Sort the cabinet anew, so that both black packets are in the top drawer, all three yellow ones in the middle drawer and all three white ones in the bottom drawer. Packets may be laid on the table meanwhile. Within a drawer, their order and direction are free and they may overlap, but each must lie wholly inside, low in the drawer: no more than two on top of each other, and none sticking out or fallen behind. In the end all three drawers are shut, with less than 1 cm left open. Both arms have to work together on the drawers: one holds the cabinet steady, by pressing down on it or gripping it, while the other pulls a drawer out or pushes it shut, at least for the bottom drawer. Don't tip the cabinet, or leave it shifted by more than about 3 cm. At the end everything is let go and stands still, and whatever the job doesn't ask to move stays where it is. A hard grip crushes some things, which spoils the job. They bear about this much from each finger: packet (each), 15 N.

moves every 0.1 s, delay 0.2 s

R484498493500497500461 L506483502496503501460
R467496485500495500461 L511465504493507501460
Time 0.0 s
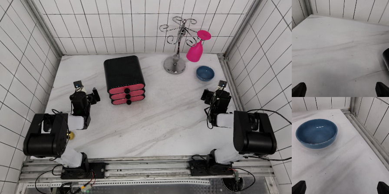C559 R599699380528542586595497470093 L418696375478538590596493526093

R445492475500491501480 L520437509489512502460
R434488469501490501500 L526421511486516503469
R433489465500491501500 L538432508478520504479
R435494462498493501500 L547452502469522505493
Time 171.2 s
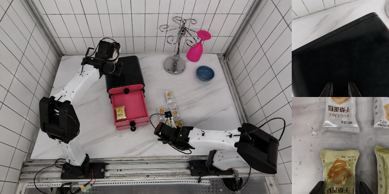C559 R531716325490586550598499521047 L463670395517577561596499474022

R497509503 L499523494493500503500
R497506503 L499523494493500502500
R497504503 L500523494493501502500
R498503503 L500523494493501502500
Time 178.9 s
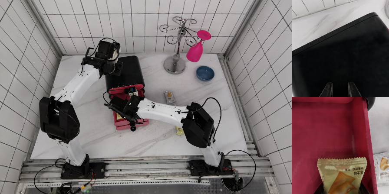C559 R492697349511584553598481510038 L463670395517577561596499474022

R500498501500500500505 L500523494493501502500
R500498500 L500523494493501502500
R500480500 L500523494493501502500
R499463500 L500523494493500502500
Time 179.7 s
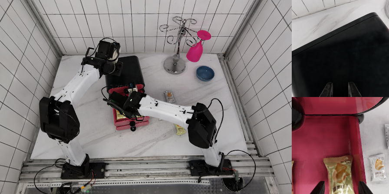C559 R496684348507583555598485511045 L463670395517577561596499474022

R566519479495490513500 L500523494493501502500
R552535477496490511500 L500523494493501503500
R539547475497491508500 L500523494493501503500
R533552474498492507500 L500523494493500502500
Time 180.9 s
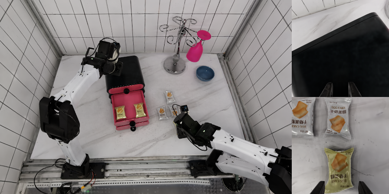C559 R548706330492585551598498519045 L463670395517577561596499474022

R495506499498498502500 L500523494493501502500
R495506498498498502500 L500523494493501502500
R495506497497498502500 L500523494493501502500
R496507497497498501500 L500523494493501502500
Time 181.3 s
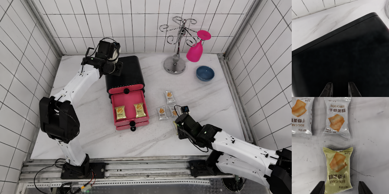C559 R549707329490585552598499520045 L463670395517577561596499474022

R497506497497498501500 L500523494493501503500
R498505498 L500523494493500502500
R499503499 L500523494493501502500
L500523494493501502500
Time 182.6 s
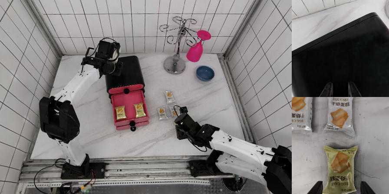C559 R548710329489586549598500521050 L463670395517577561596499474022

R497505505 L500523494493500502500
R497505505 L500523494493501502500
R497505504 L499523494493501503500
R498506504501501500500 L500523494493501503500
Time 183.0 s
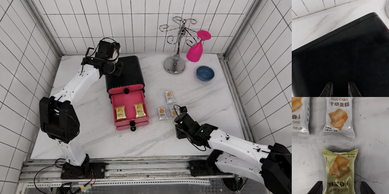C559 R548712331489586549598500521050 L463670395517577561596499474022

R498506504 L500523494493501502500
R498505504 L500523494493501502500
R499505503 L500523494493501503500
R499505503 L500523494493501503500
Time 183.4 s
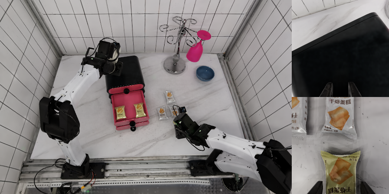C559 R548715331490587549598500521050 L463670395517577561596499474022

R499505503 L500523494493500502500
R499506503 L500523494493501502500
R499506503 L500523494493501502500
R500506502 L500523494493501502500
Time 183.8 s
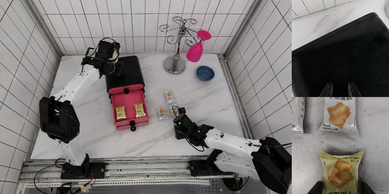C559 R547717331490587549598500521050 L463670395517577561596499474022

R500503502 L500523494493501502500
R501502501 L500523494493500503500
R502502499 L499523494493500503500
R503502499 L500523494493501502500
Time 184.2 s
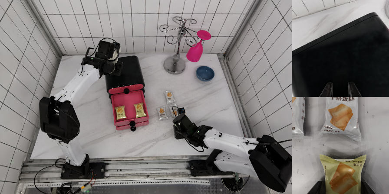C559 R547718332488586550598501521050 L463670395517577561596499474022

R503502499 L500523494493501502500
R503502499 L500523494493501502500
R503502499 L500523494493501502500
R500500500500500500500 L500523494493501502500
L500523494493501502500
L500523494493501503500
L499523494493500503500
R500500500500500500495 L500523494493501502500
R500500500500500500495 L500523494493501502500
R500500500500500500495 L500523494493501502500
R500500500500500500495 L500523494493500503500
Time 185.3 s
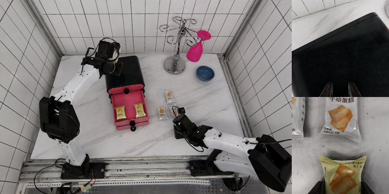C559 R547718332488585551598501521047 L463670395517577561596499474022

R500500500500500500495 L500523494493501502500
R500500500500500500495 L499523494493501502500
R500500500500500500495 L500523494493501502500
R500500500500500500495 L500523494493501502500
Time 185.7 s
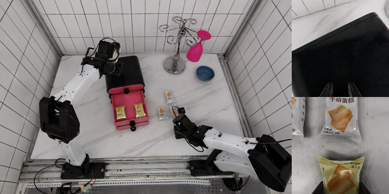C559 R547718333488585551598501521040 L463670395517577561596499474022

L499523494493500503500
L499523494493500503500
L500523494493501502500
L500523494493501502500
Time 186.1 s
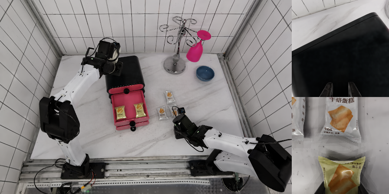C559 R547718333488585551598501521037 L463670395517577561596499474022

L500523494493501502500
L500523494493501503500
L500523494493501502500
L500523494493501502500
L500523494493501502500
L500523494493501502500
L500523494493501503500
L500523494493501503500
R498484501 L500523494493501502500
R496469502 L500523494493501502500
R481449509 L500523494493500502500
R464435518 L500523494493501502500
R454434522501499501500 L500523494493501502500
R453440520 L500523494493501503500
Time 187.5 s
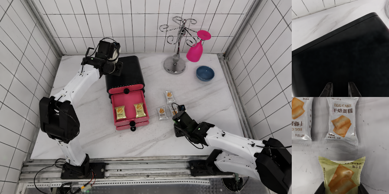C559 R544709334489586550598501520037 L463670395517577561596499474022

R454447517498500497500 L500523494493501502500
R451449517499501497500 L500523494493500502500
R444461515 L500523494493501502500
R438473513 L499523494493501503500
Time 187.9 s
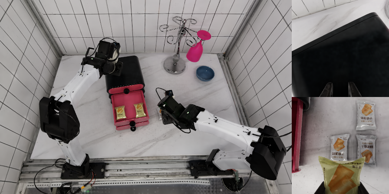C559 R524688342487586549597502523037 L463670395517577561596499474022

R435489508501502499500 L500523494493501502500
R434497507502502500500 L500523494493501502500
R440499506503502501500 L500523494493501502500
R444497507504503501500 L500523494493501502500
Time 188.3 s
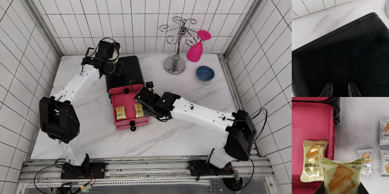C559 R504684345488587548597500524037 L463670395517577561596499474022

R454494507505503502500 L500523494493501503500
R461493506505503502500 L500523494493501503500
R473493503504502501500 L500523494493500502500
R479493503503502501500 L500523494493501502500
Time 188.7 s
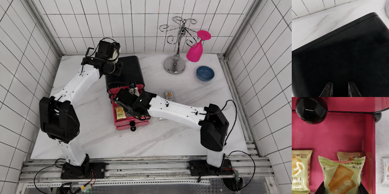C559 R486687347488586549597500523037 L463670395517577561596499474022

R487493501503501501500 L500523494493501502500
R491492500503501501500 L500523494493501502500
R494492499503500501500 L500523494493501503500
R493492500503500501500 L500523494493501503500
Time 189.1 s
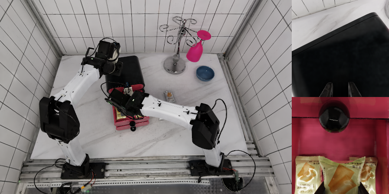C559 R482687348489586550598500522037 L463670395517577561596499474022

R493492500503500501500 L499523494493500502500
R492492500503500501500 L500523494493501502500
R493493500 L500523494493501502500
R496497500 L500523494493501502500
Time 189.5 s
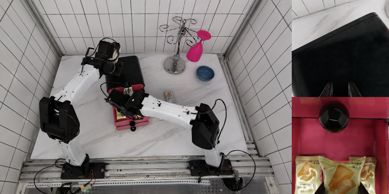C559 R481686347489585551598500522037 L463670395517577561596499474022

L500523494493501503500
L500523494493501502500
L500523494493501502500
L500523494493500503500
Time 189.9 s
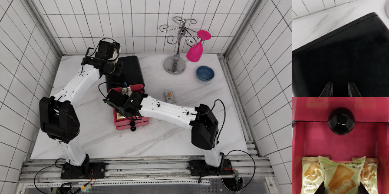C559 R480685347488584552598500522037 L463670395517577561596499474022

R500503500 L500523494493501502500
R500505499 L500523494493501502500
R500507499 L500523494493501502500
R500510498 L500523494493501503500
R500513498 L500523494493501502500
R500513498 L500523494493500502500
R500512498 L500523494493501502500
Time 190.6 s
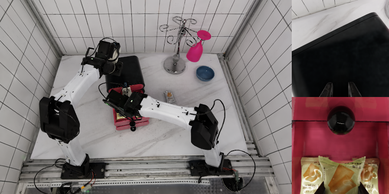C559 R480686347489585552598500521037 L463670395517577561596499474022

R499513498 L500523494493501503500
R500513497 L500523494493501503500
R499513497 L499523494493500502500
R499513498 L500523494493501502500
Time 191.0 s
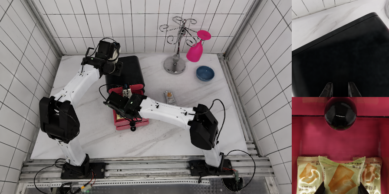C559 R480688347489585552598500521037 L463670395517577561596499474022

R500512498 L500523494493501502500
R500513498 L500523494493501502500
R500514498 L499523494493500502500
R500513499499500500500 L500523494493501503500
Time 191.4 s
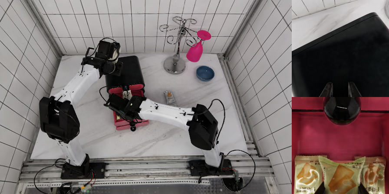C559 R480691347489585552598500521037 L463670395517577561596499474022

R500514499 L500523494493501502500
R500515499498500500500 L500523494493501502500
R501514499 L500523494493501503500
R501515499497500500500 L500523494493501503500
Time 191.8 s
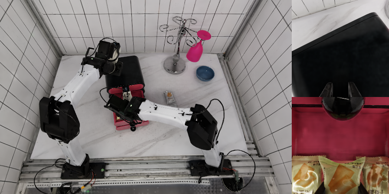C559 R480693346489585552598500521037 L463670395517577561596499474022

R501515499497500500500 L499523494493500502500
R501516499496500500500 L500523494493501502500
R501514499497500500500 L500523494493501502500
R502511499497500500500 L500523494493501503500
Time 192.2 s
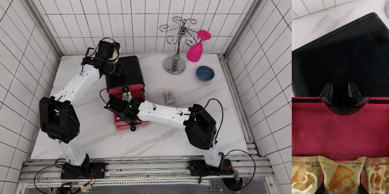C559 R480695347490585552598499521037 L463670395517577561596499474022

R502509498 L500523494493501503500
R502508499 L500523494493501502500
R502508499 L500523494493501502500
R502508499 L500523494493501502500
R501507498 L500523494493500502500
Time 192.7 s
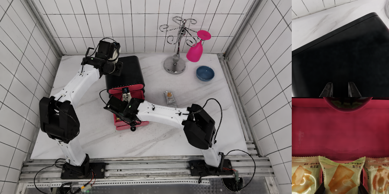C559 R480696347490585551598499521037 L463670395517577561596499474022

R500505498 L500523494493501503500
R501503499 L500523494493501502500
R501503499 L500523494493501502500
R502502500 L500523494493501502500
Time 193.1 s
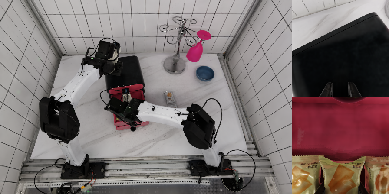C559 R480698346489586550598500522037 L463670395517577561596499474022

R502501499 L499523494493500503500
R502501499 L500523494493501503500
L500523494493501502500
L500523494493501502500
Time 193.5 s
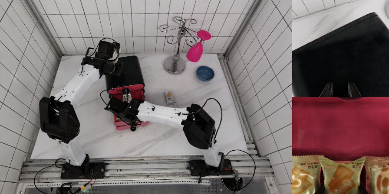C559 R480698346489586550598500521037 L463670395517577561596499474022

L500523494493501502500
L500523494493500502500
R501500499499500500510 L500523494493501502500
R501500500499500500510 L500523494493501502500
R501499500500500500506 L500523494493501503500
R499497501 L500523494493500503500
R500483498 L500523494493500502500
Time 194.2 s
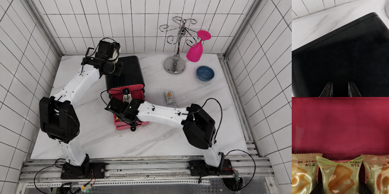C559 R480699346489587549598500522046 L463670395517577561596499474022

R500468495 L500523494493501502500
R502452482506500502500 L500523494493501502500
R502440470512500504500 L500523494493501502500
R506450454523500507500 L500523494493501503500
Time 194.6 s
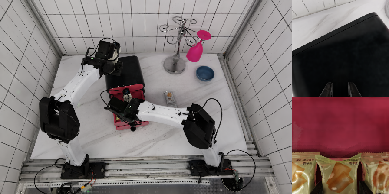C559 R481696345492587548598498521046 L463670395517577561596499474022

R508465445531501508500 L500523494493501502500
R508491460535502509500 L500523494493500502500
R501506480536503510500 L500523494493500502500
R496508501534505513500 L500523494493500502500
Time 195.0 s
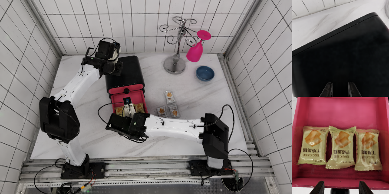C559 R485688328487578562597496525046 L463670395517577561596499474022

R490499512532506516500 L500523494493501502500
R485492513527505516500 L500523494493501502500
R485492509522503513500 L500523494493501502500
R488488505516502510500 L500523494493501502500
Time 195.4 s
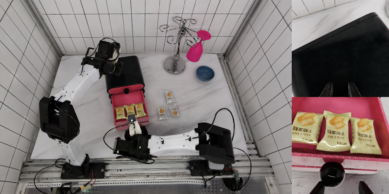C559 R488697325485559580597493524046 L463670395517577561596499474022

R490485503511501508500 L500523494493500502500
R492485502508501506500 L500523494493500503500
R494488501507501504500 L500523494493501502500
R496489500506500503500 L500523494493501502500
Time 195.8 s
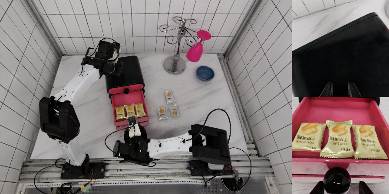C559 R486697327481548586598499522046 L463670395517577561596499474022

R496490499506500502500 L500523494493501502500
R497492499504500501500 L500523494493500503500
R498494500503500501500 L500523494493500503500
R499496500 L500523494493501502500
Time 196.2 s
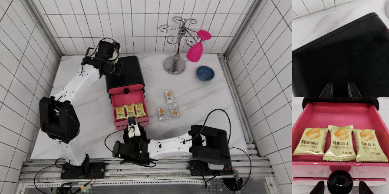C559 R485696327481545587598500522046 L463670395517577561596499474022

R499497500 L500523494493501502500
L500523494493501502500
L500523494493501502500
L500523494493500502500
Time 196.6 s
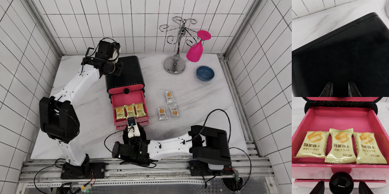C559 R485695327481543588598500522046 L463670395517577561596499474022

R496498507500500502520 L500523494493501502500
R492496515500500503520 L500523494493501502500
R489494529503500505510 L500523494493501502500
R487494540506501507500 L500523494493500502500
